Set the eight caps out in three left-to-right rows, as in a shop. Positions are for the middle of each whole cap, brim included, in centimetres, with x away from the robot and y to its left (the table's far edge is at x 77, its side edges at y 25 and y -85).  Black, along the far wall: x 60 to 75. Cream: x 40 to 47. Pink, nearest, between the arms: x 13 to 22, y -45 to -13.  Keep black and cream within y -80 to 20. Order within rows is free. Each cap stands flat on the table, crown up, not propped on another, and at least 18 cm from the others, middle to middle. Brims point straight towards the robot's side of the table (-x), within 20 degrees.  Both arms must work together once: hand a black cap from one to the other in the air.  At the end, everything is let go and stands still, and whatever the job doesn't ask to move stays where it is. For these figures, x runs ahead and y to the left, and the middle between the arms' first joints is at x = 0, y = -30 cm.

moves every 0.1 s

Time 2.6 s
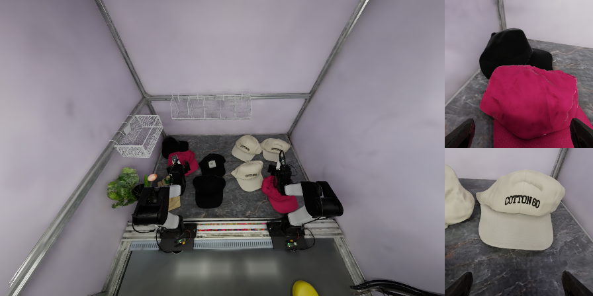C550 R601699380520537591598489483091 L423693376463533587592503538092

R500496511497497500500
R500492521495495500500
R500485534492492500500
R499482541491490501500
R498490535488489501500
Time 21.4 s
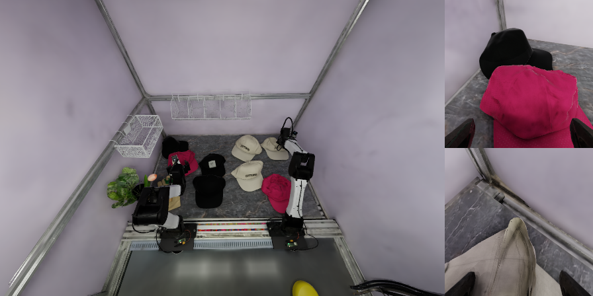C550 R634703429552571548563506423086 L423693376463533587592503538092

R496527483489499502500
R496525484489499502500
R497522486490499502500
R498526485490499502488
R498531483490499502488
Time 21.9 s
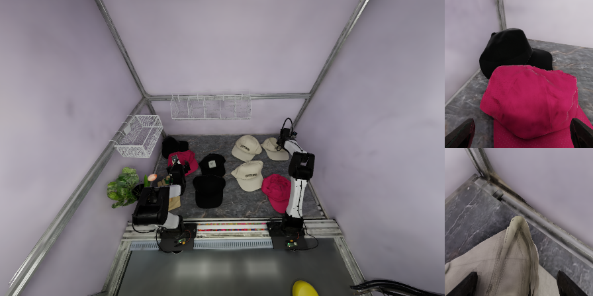C550 R634704428552571547563505423078 L423693376463533587592503538092

R499532481490499502467
R499531479490499502473
R500531477489499502464
R497532480488497503477
R494531484489497504462
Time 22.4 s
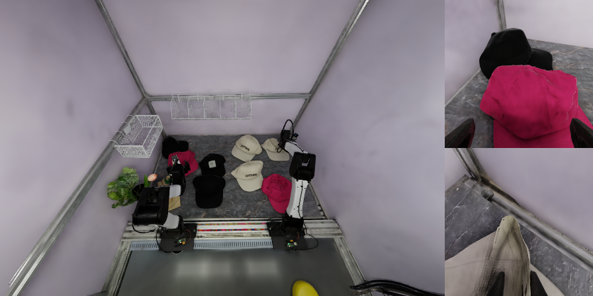C550 R636705425556570545561503421019 L423693376463533587592503538092

R492528489490496505473
R490526490490495506489
R489526492492495507493
R489526492492496507493
R489526492492496507493
R489506495492496506493
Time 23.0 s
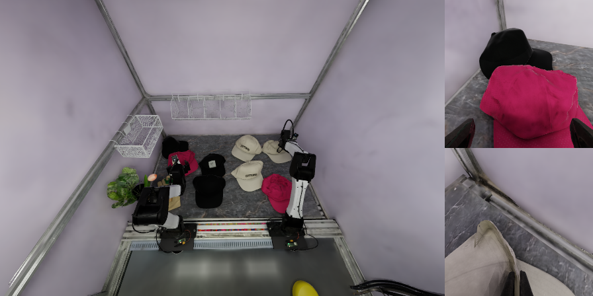C550 R636705424556570544561501421008 L423693376463533587592503538092

R490486498491496506493
R492469502491496506493
R495455508495497504493
R498454511500498502493
R498458510503498501493
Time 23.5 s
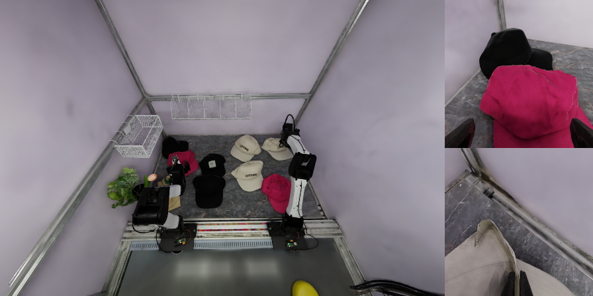C550 R635694424552577537563495423008 L423693376463533587592503538092

R498475508503499501493
R498487508503499501493
R499491511504499501493
R500489513506499501493
R500484516509499500493
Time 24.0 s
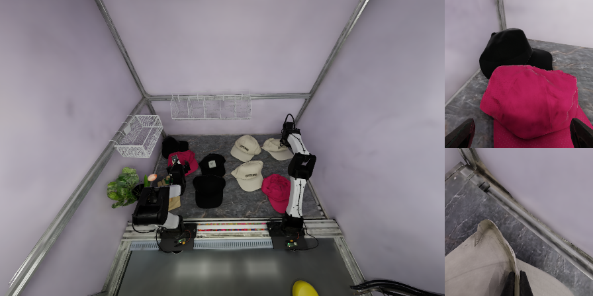C550 R634694421551580532563491423008 L423693376463533587592503538092

R500481517510499500493
R500482516510499500493
R501484514509499499493
R501490509506500499493
R500493504503500500493
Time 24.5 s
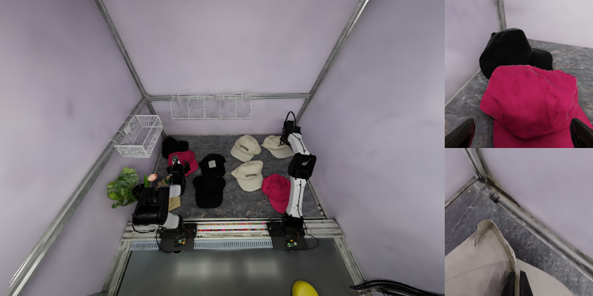C550 R634691425550577538564496423008 L423693376463533587592503538092

R500495501
R500496500
R500498499
hold
hold
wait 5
